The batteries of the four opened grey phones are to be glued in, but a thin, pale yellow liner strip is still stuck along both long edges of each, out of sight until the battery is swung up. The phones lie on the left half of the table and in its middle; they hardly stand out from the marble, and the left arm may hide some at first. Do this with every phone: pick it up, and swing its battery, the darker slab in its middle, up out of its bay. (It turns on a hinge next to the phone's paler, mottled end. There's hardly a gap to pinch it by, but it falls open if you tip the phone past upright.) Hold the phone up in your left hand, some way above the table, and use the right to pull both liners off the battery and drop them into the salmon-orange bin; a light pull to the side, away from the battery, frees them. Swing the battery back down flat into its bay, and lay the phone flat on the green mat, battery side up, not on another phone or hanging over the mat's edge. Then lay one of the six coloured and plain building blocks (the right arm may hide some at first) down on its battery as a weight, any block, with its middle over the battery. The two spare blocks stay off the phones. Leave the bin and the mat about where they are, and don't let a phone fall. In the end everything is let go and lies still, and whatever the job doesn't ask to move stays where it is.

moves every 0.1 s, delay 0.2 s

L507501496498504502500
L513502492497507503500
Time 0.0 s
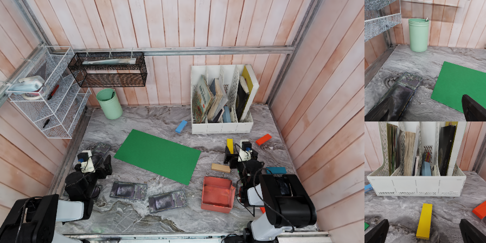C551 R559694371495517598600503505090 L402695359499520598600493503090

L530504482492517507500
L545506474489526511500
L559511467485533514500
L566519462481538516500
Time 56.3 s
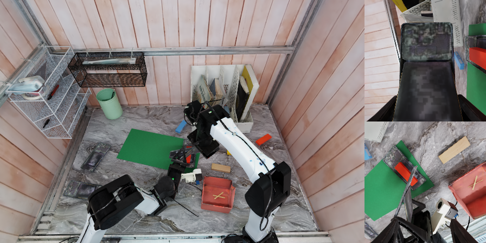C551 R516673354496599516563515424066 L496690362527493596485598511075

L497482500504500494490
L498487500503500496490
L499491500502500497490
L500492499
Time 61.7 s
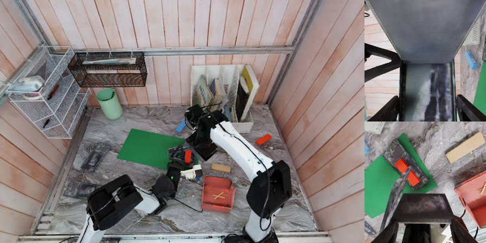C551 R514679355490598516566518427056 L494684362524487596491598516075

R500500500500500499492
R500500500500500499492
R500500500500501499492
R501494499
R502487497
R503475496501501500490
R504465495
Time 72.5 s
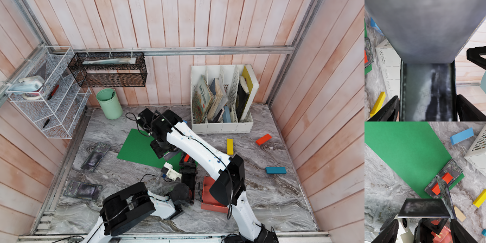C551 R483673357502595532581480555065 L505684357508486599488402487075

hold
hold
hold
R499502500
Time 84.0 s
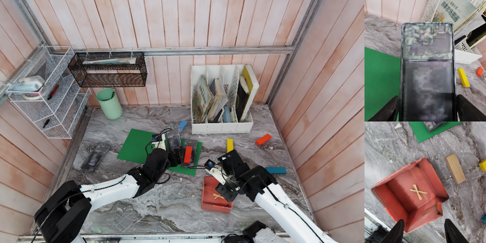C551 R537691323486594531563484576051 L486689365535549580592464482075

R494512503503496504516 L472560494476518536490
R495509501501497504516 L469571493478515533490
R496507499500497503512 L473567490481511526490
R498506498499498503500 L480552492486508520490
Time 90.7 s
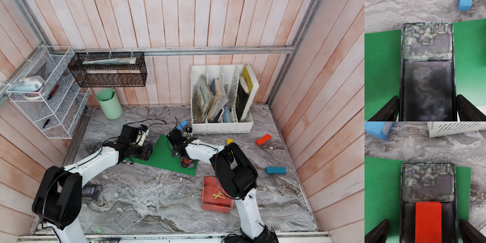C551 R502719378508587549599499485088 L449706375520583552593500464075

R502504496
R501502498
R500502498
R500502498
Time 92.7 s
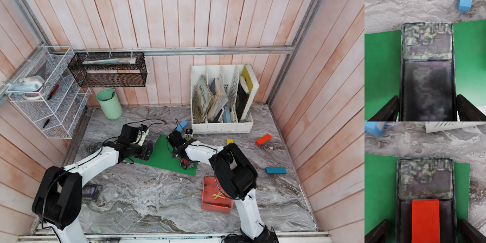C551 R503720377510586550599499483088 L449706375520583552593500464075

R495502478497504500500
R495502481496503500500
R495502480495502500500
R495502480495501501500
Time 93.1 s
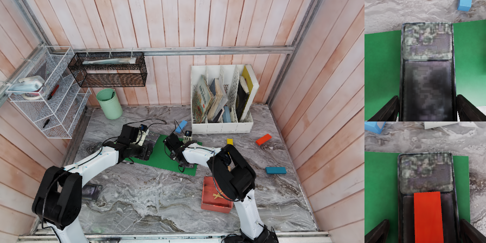C551 R501720374513585552598499478088 L449706375520583552593500464075

R495503479495501501500
R494503479494501501500
R494503477494501501500
R494504479493500501500
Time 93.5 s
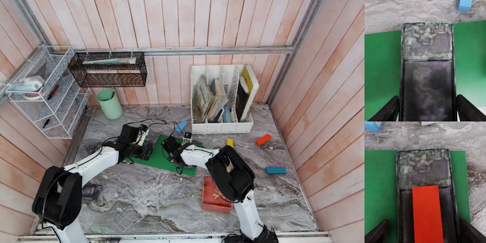C551 R500720373515584552597499474089 L449706375520583552593500464075

R495504481493499501500
R496504482493499501500
R496504483493498501500
R496504484493498500500
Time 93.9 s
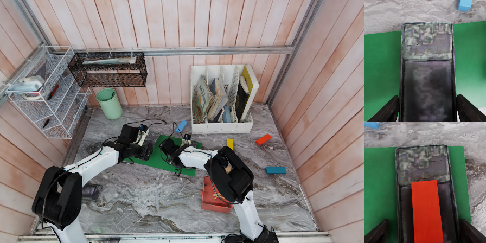C551 R500720371516584552596499472089 L449706375520583552593500464075

R497505484493497500500
R497505484493497500500
R500500500500500500500
hold
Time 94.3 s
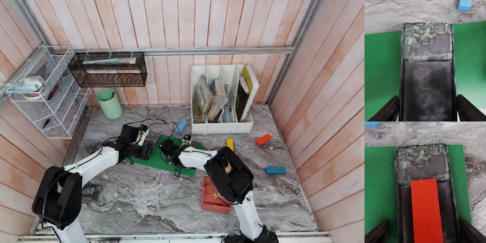C551 R499720371516584552596499471089 L449706375520583552593500464075

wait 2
R500501498
R500501498
R500501498
hold
R499501499499500500469
R499500499499500500469
R499501499499500500482
R500500500500500501482
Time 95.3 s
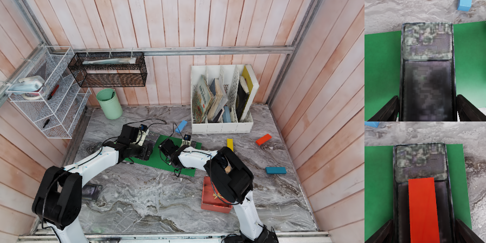C551 R499720370516584552596499471077 L449706375520583552593500464075

R500500500500500501482
R502500500
R504499500
R506498499
R509497499
R508497500
R508498500
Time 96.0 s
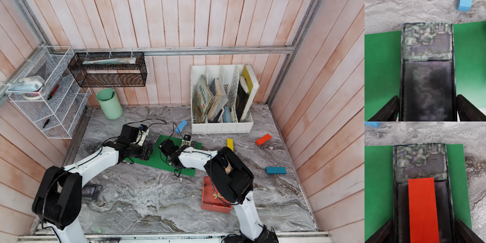C551 R499720370515584553596500472077 L449706375520583552593500464075

R507498499
R507498499
R507498500
R507498500
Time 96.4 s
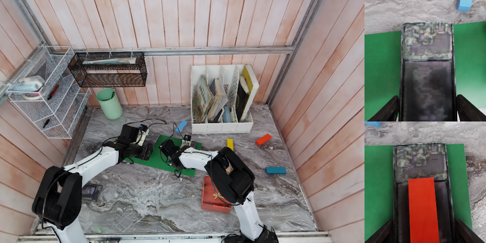C551 R499720370515584553596501472077 L449706375520583552593500464075

R507498500
R506498499
R505498499
R505498500
R504498500
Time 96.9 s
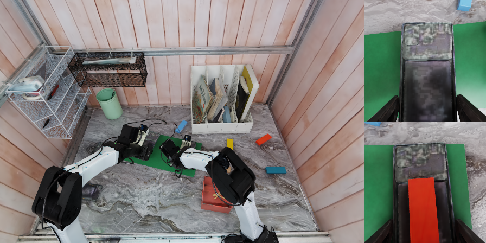C551 R499720370514584553596501473077 L449706375520583552593500464075

R504498500
R504498500
R503499501
R502499501
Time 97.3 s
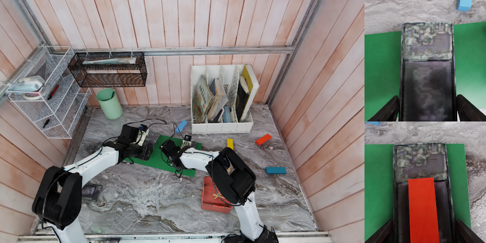C551 R500720369514584552596500473077 L449706375520583552593500464075

R501499502
R501499502
R501499502
R501499502
R500498502
R500498502
R500499502
R500498502
R500498502
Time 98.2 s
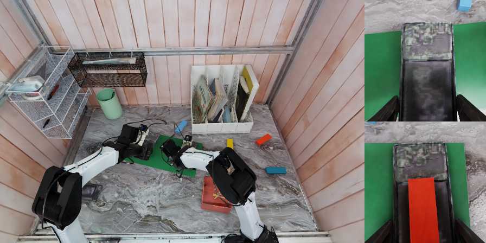C551 R500720369515585551596500473077 L449706375520583552593500464075

R499498502
R498498503
R498498503
R498498503
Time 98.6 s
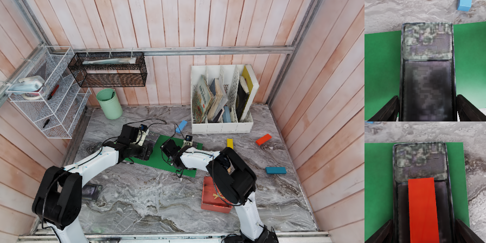C551 R501720369515585551596499472077 L449706375520583552593500464075

R496498500501501500490
R494499498
R493499496501502500490
R490499494
R491499495
R489499494501501500490
R487500494
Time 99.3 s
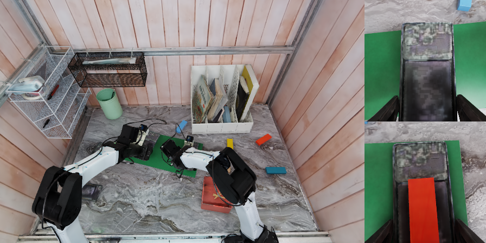C551 R502720368517585550595499468077 L449706375520583552593500464075

R487500495
R488500497
R488499499
R489500500
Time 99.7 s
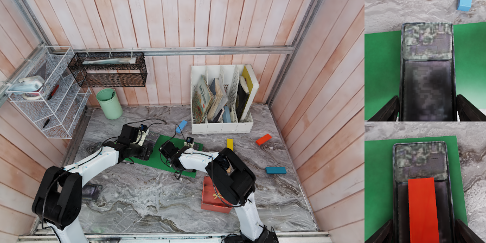C551 R501720366518585550594499466077 L449706375520583552593500464075

R489500500
R489500501
R489500501
R491500501
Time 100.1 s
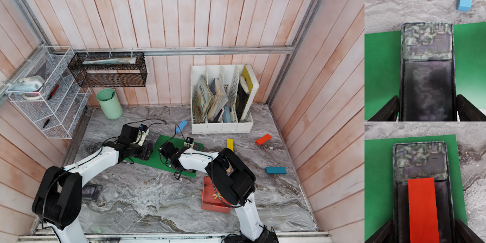C551 R501720366519585549594498466077 L449706375520583552593500464075

R493500501
R495500502
R496500502
R496500502
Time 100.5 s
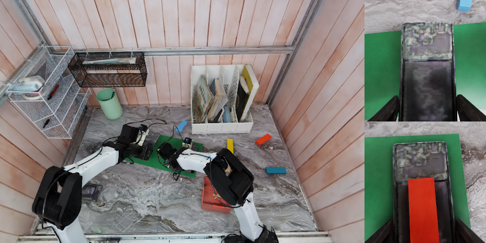C551 R500720365519584550595498467077 L449706375520583552593500464075

R497500502
R497500502
R498500501
R498500501
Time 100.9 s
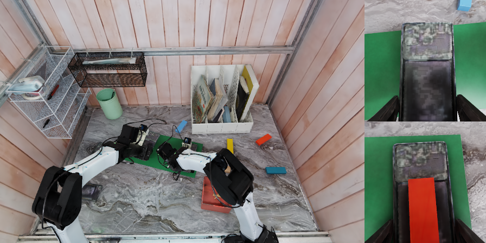C551 R499720366519584550595498468077 L449706375520583552593500464075

hold
hold
hold
hold
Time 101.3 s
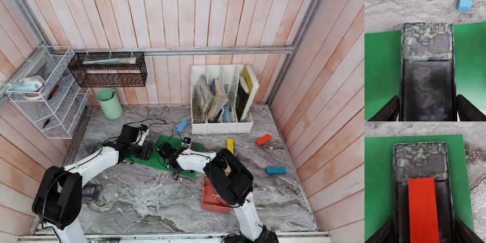C551 R499720366518584551595499468077 L449706375520583552593500464075

hold
R504500499500502499490
R507500498500503499490
R510500497500504499490
R512500496500505499490
R512501496500505499490
R512501496500505499490
R511501496500504499490
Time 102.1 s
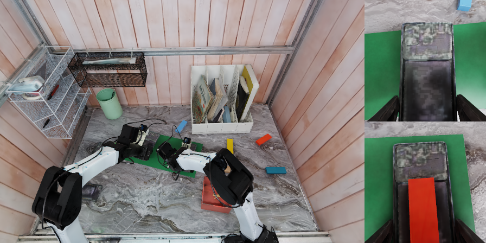C551 R499720366518584551595500468077 L449706375520583552593500464075

R511501496500504499490
R511501496499504499490
R511501496499504499490
R510501496499503499490
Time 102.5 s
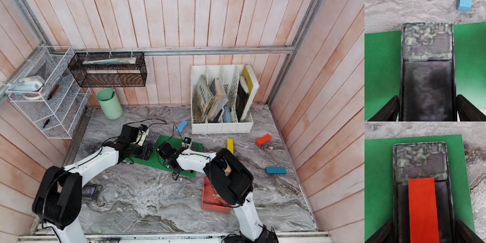C551 R499720366518584551594500467077 L449706375520583552593500464075

R509501495
R507501495
R505502495498500498490
R505502496498500497490
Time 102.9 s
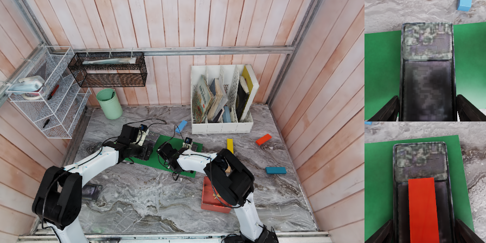C551 R499720366518584552593502464077 L449706375520583552593500464075

R504502496498499497490
R504502497498499497490
R502501498
hold
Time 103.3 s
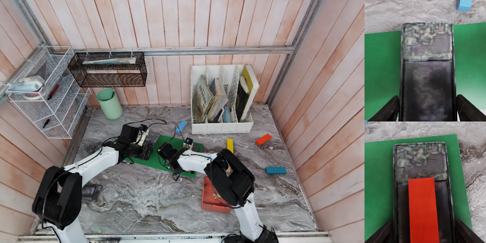C551 R500720365519584551593500464077 L449706375520583552593500464075

hold
hold
hold
R499500501500500501514
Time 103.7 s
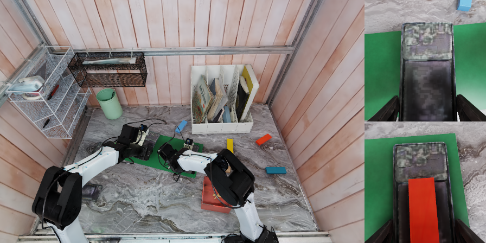C551 R501720365520584550593499464077 L449706375520583552593500464075

R499500501500500501512
R499500501500500501510
R496501502
R495501503
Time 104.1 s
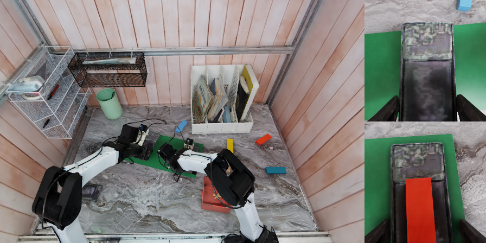C551 R502720364521584550593498464087 L449706375520583552593500464075

R495500503
R496491502
R497482501
R497466503501496501500
R497450506502493500500
R500451513504478496460
R503460519505466492460
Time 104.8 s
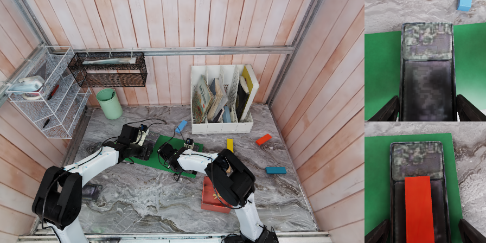C551 R502717363522585548594495467087 L449706375520583552593500464075

R508475522505454487460
R508486523505447484460
R503487525506442484460
R497482528508439485479
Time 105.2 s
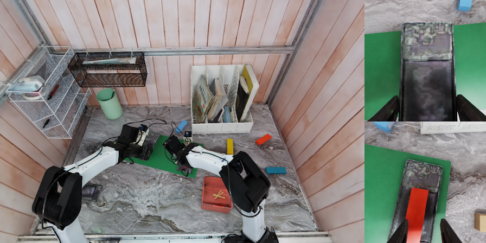C551 R507710367512584553599485501020 L449706375520583552593500464075

R493479530509439487500
R492478529510439488500
R495484530509445489500
R498488531509450490500
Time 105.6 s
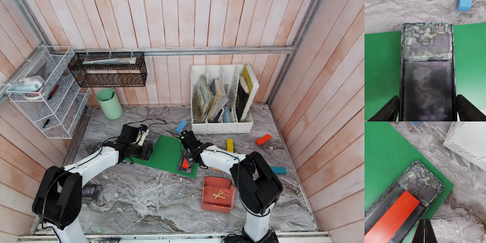C551 R511710374495584554582472551000 L449706375520583552593500464075

R501494535509458493500
R502500541508464495500
R502505544507468496500
R504506543507470496500
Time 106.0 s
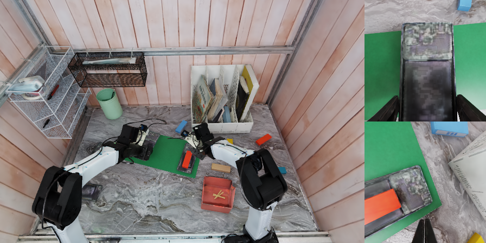C551 R517711383482584551553465577000 L449706375520583552593500464075

R500502535507475498500
R497498527506480499500
R492495517505486501500
R491494511504490502500
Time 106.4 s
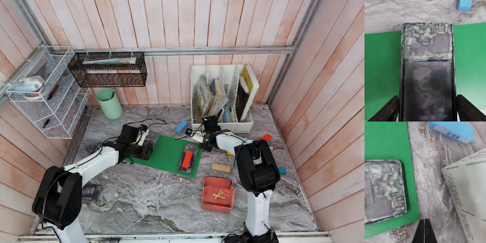C551 R521716393476585548534461586000 L449706375520583552593500464075

R491494507503493502500
R493494507503496502500
R494495507502497502500
R494494507502498503500
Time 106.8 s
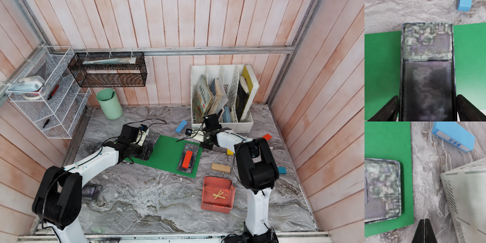C551 R520715394473584547528460587000 L449706375520583552593500464075

R495495507502498503500
R497497504
R498499503
R499499502
